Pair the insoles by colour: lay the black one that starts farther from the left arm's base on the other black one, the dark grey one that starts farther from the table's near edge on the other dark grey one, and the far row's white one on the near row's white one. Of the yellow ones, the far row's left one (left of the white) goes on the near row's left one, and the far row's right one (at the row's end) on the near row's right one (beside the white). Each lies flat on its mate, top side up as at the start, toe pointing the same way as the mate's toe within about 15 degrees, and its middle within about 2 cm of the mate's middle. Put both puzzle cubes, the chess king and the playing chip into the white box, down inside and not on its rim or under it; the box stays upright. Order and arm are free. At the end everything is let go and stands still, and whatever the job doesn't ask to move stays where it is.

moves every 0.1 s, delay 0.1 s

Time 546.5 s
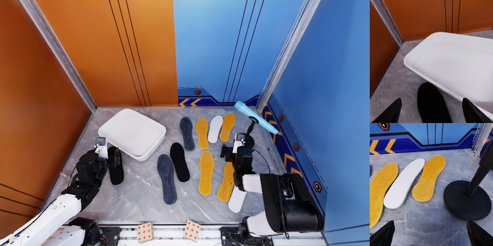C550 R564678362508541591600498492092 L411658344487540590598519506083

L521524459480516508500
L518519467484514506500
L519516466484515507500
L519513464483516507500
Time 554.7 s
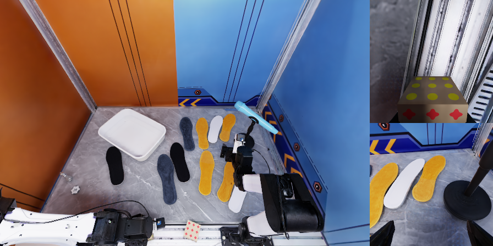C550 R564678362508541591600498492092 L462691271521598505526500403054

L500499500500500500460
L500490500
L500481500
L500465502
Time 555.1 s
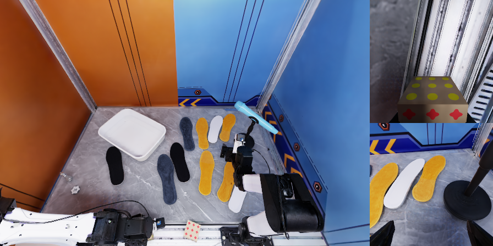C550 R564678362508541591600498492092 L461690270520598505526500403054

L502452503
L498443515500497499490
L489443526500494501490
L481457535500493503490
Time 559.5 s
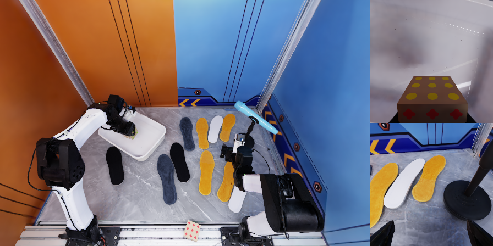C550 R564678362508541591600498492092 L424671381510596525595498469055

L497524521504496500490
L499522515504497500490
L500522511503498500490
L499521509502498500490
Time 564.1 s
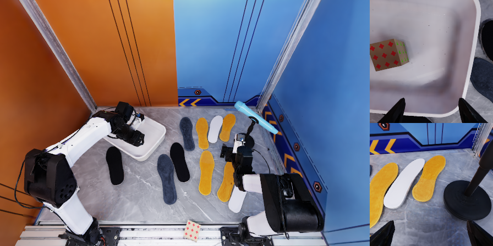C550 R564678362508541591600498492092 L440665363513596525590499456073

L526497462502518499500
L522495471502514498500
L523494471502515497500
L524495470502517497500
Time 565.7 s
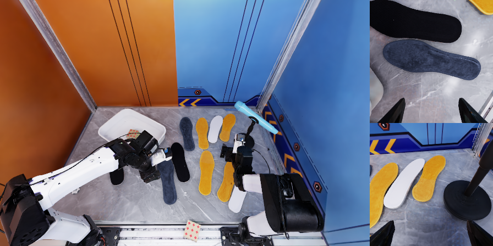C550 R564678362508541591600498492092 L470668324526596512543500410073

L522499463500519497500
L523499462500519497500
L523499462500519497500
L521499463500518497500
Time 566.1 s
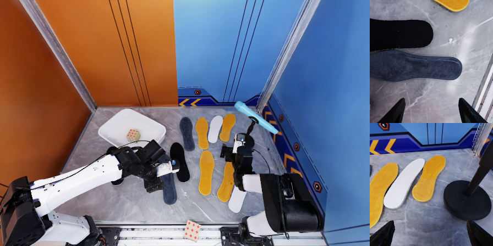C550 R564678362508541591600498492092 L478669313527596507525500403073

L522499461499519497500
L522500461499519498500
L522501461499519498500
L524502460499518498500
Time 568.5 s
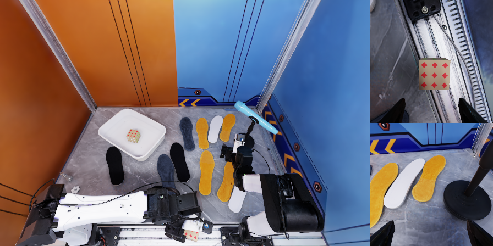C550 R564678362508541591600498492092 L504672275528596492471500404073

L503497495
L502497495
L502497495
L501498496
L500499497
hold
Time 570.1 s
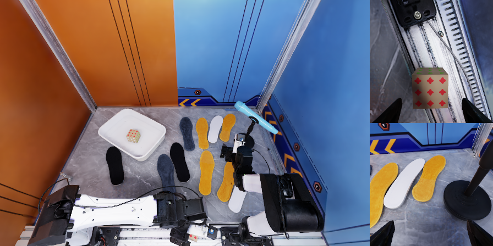C550 R564678362508541591600498492092 L509680272528595489469498405082

L503519501
L501518501
L499519501
L498519501
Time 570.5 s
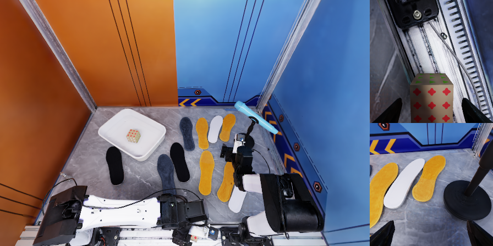C550 R564678362508541591600498492092 L510684272529595489469498405082

L498515501
L498514501
L497515501
L496517501
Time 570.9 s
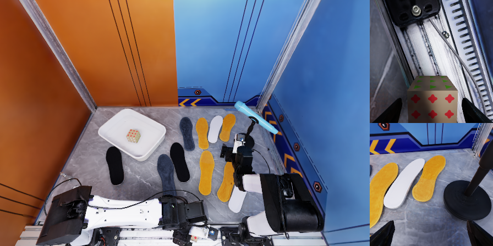C550 R564678362508541591600498492092 L511686272530595489469499405082

L496517501
L496513500
L497510501
L496508501
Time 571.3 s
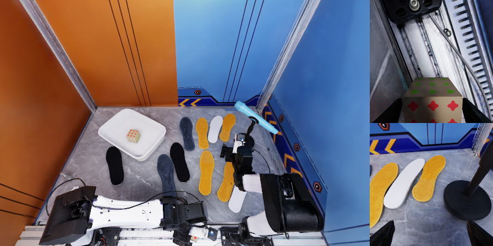C550 R564678362508541591600498492092 L511689272530595489469499405082

L496508501
L495508500
L495508501
L495507500
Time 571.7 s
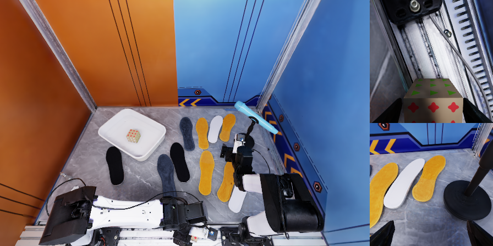C550 R564678362508541591600498492092 L510689272529595489469499405082

L497504501
L499502501
hold
hold
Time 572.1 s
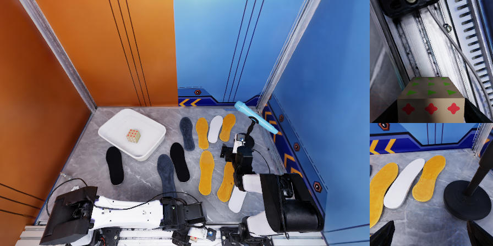C550 R564678362508541591600498492092 L510690272529595489469498405082

L499500500501500500460
L499500500500500500460
L499500500500500501460
L499499500500500501460
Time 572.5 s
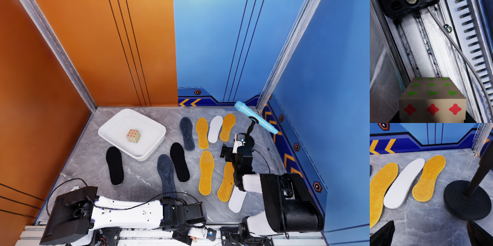C550 R564678362508541591600498492092 L510691272529595489469498405055

L499499500500500501460
L499500500500500501460
L499490500
L499481500
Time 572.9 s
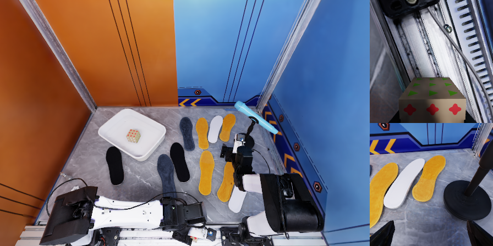C550 R564678362508541591600498492092 L510691272529595489469498405055

L497468505
L497455511
L493453523501498496490
L488455533501496495490
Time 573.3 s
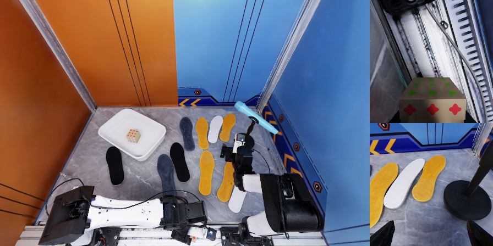C550 R564678362508541591600498492092 L508684273525596489470497405055

L483462539501495496490
L488473526500498497490
L489477525500497496490
L489476527500496495490
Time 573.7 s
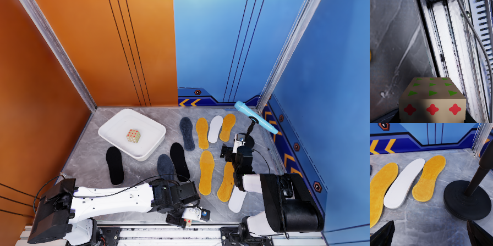C550 R564678362508541591600498492092 L502679284525597492477498403055

L486473535500493494490
L489476528500495494490
L489478526500494494490
L487480527500494495490
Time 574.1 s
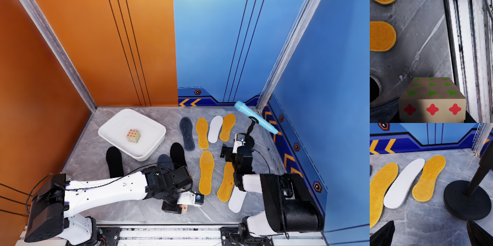C550 R564678362508541591600498492092 L497676295527596495487499401055

L484479533500491494490
L487481527501493495490
L488480526501493495490
L487481527501492495490
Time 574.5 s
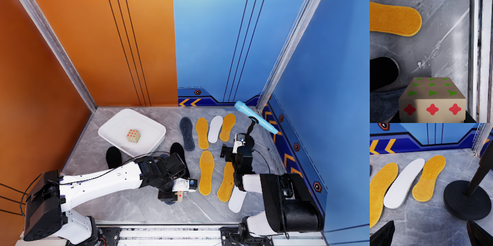C550 R564678362508541591600498492092 L492674305528596498498499400055

L484479535501490494490
L489478529502492494490
L491476529502492493490
L492474531503492493490
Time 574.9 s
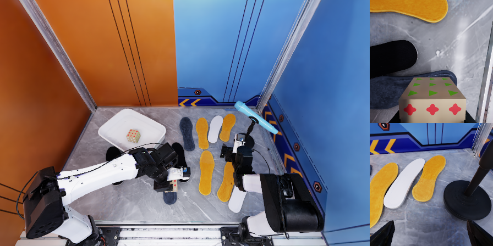C550 R564678362508541591600498492092 L486673315528596501510498401055

L489472537503489493490
L491476531503491494490
L491478530503491494490
L489480531502490495490
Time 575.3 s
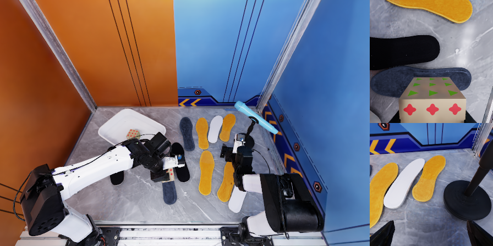C550 R564678362508541591600498492092 L481670325530595506522499402055

L486479538502488495490
L490482533502490495490
L490485531501490496490
L489487532501490496490
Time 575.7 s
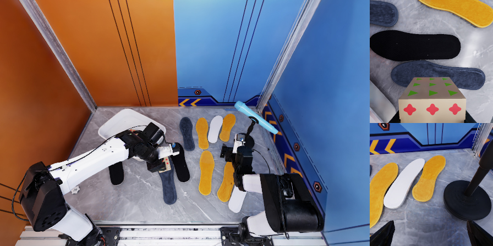C550 R564678362508541591600498492092 L475666336531594511534500406055

L487484539501487496490
L489485532502489496490
L489484531502490496490
L488485533501490496490
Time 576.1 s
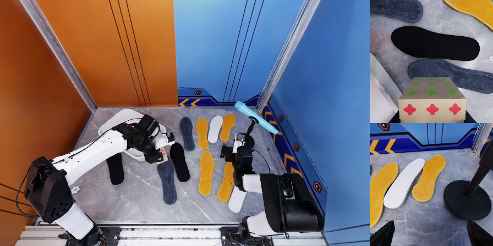C550 R564678362508541591600498492092 L471665344530594515544500410055

L485483541502488496490
L487486534502490496490
L488486531501490497490
L488485532501491497490
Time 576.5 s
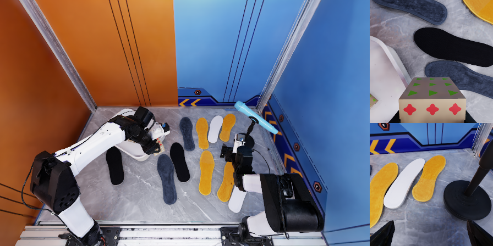C550 R564678362508541591600498492092 L465663355529594519554500416055

L485483540502489497490
L485486531502491497490
L485487531501492497490
L485488532501492497490
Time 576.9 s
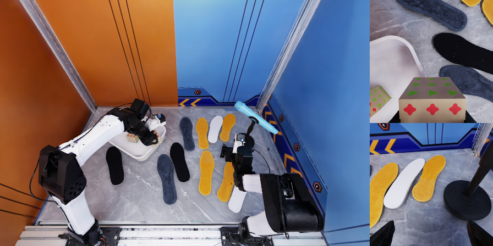C550 R564678362508541591600498492092 L461661365528593522562500422055

L482486541502491497490
L485488530502493497490
L485492529501496498490
L486496530
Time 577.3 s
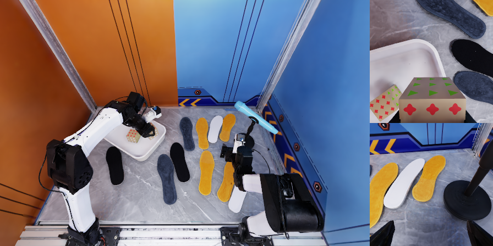C550 R564678362508541591600498492092 L455660376527593525569500427055

L484499539501499498490
L485499529
L489511519
L494520511501503497490
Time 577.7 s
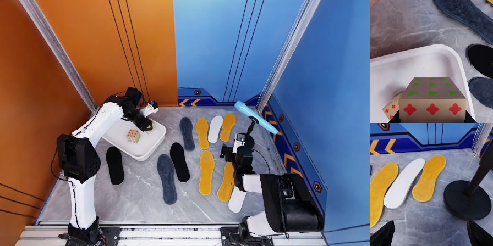C550 R564678362508541591600498492092 L450663386525593525572500430055

L497528514502503497490
L498536513502503497490
L499535513503502497490
L500527511505502497490
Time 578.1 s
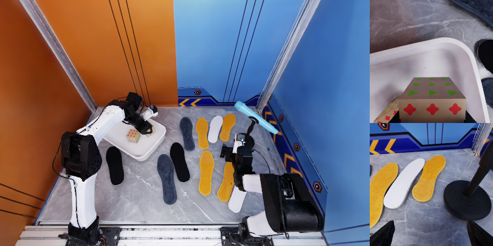C550 R564678362508541591600498492092 L448675386525594521571497429055

L503518512506502497490
L503512513507502496490
L503508513506502496490
L502506510505502497490
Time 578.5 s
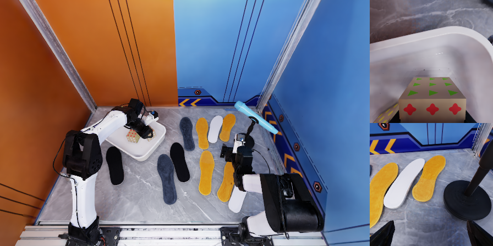C550 R564678362508541591600498492092 L449681387526594523570498429055

L502505509504501497490
L502505508504501497490
L501506507503501497490
L501505506503501497490
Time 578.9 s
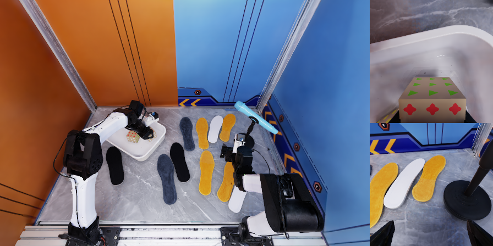C550 R564678362508541591600498492092 L449684387526593524570499429055

L501505506503501497490
L501506506503501497490
L501503507503501497490
L501501507502501497490
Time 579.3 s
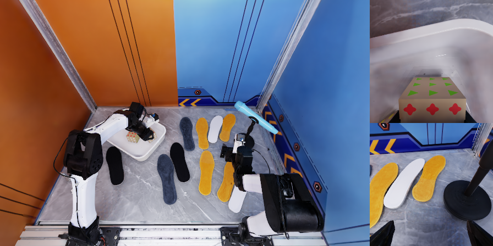C550 R564678362508541591600498492092 L449686387526593524570499429055

L501499506502501498490
L501497506502501498490
L501496506503501497490
L501496506503501497490
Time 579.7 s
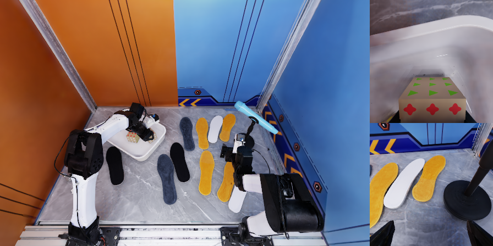C550 R564678362508541591600498492092 L449687387526593524570499429055

L501496506503501498490
L500497504
L501498503
L501498502
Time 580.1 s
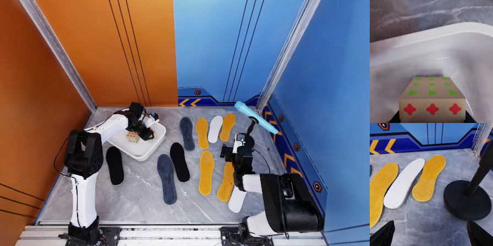C550 R564678362508541591600498492092 L449686388528592526570499428055

hold
hold
hold
L500499501500500500520
L500499500500500500520
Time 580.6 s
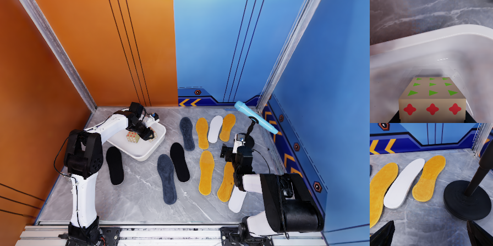C550 R564678362508541591600498492092 L449686389528592526569499428056

L500499500500500500518
hold
hold
hold
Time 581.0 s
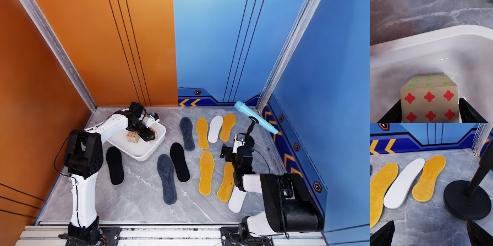C550 R564678362508541591600498492092 L449686389528592526569499428074

L500490500
L499480500
L497466497
L493457492
L483459480498496500500
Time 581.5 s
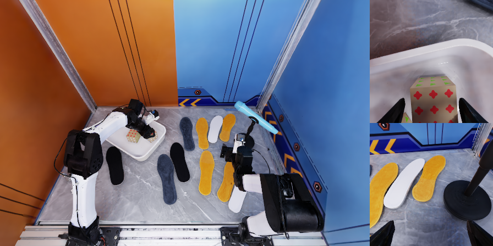C550 R564678362508541591600498492092 L449679391529592527569500428074

L475461471498492500500
L469463464499489500500
L477474472499490500500
L476485472499487501500
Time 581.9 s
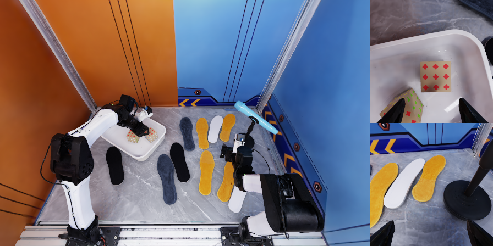C550 R564678362508541591600498492092 L441668384528591530574500433074

L472493470498484501500
L468496468498482502500
L464490472502479502500
L464487474504477502500
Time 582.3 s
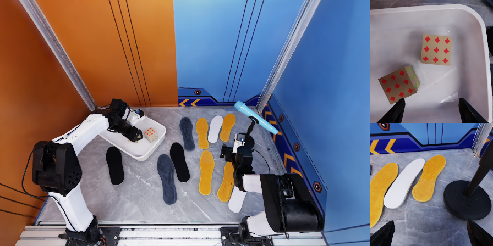C550 R564678362508541591600498492092 L433668374523592530583497444074

L470490478504480502500
L469492479504478502500
L467494478504476502500
L472496480502480502500
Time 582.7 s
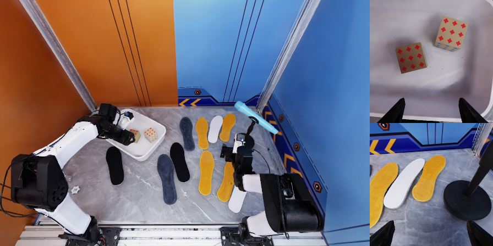C550 R564678362508541591600498492092 L423666365515592536593499463074

L470494479503478502500
L467494477503476502500
L473498478502480502500
L470496478502478502500
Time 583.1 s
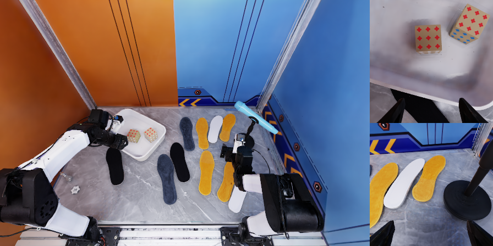C550 R564678362508541591600498492092 L416665359509591540598499480074

L468496476503477502500
L462498469502473502500
L460497467502471502500
L460496468502470502500
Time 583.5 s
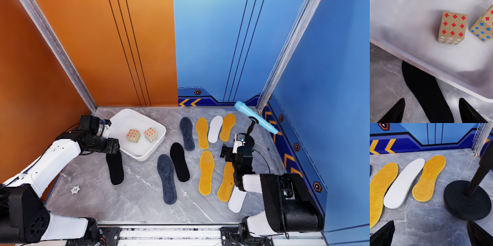C550 R564678362508541591600498492092 L407664351500590543600499501074

L460499466501470502500
L459501463500470502500
L460502461500470502500
L471503469499477502500
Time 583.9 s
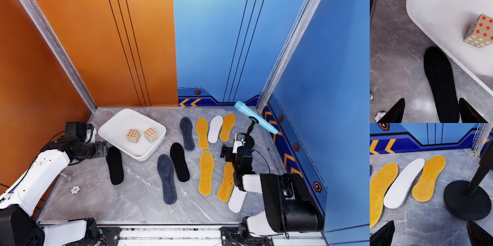C550 R564678362508541591600498492092 L395662343488589544596498529074

L472503469498478502500
L469503467498477502500
L473505469498480502500
L471504466498480502500
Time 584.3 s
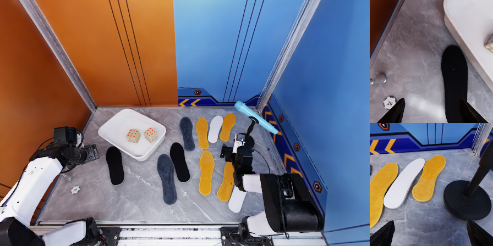C550 R564678362508541591600498492092 L386661335480589542588497548074

L470505464498480502500
L471506465497481502500
L472508465497482502500
L475509468497484502500
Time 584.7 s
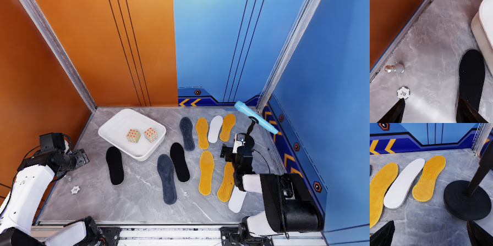C550 R564678362508541591600498492092 L378661328473588539578497562074

L476511468497484502500
L480509472498486502500
L487507479498490502500
L490509483498492502500
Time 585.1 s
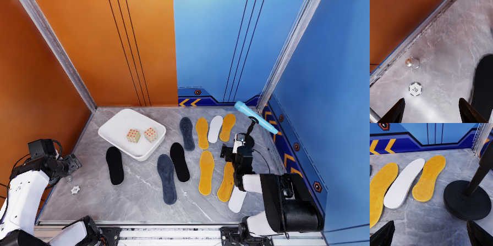C550 R564678362508541591600498492092 L371663321469589534570497572074

L492511486498493502500
L492513486499493502500
L492511488499493503500
L491508490500494503500
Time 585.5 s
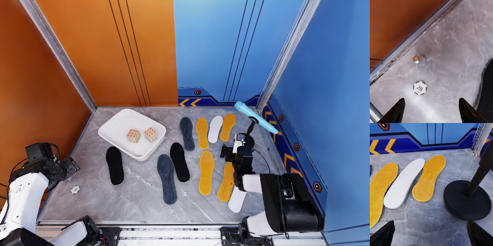C550 R564678362508541591600498492092 L370666318468589531567497575074

L491507491500494503500
L491508491500493503500
L494508491500495503500
L495506492500495503500
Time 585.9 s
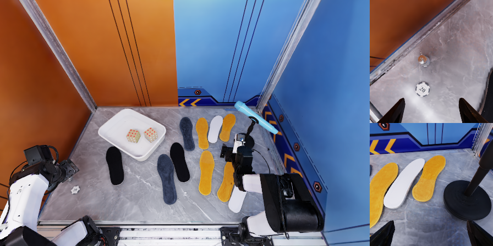C550 R564678362508541591600498492092 L368668317467589531564497577074

L496504493500496503500
L496501494500496503500
L497502494499497503500
L497502494499497503500
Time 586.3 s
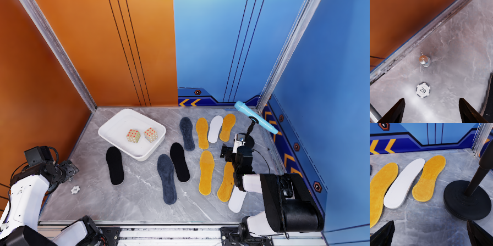C550 R564678362508541591600498492092 L368669317467589531564497577074

L497502493499497503500
L498502494499497502500
L498501496
L499500498
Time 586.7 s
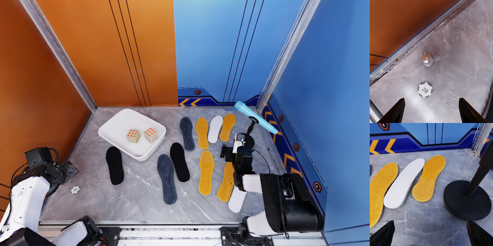C550 R564678362508541591600498492092 L367669315464589530562498578074

hold
hold
hold
hold
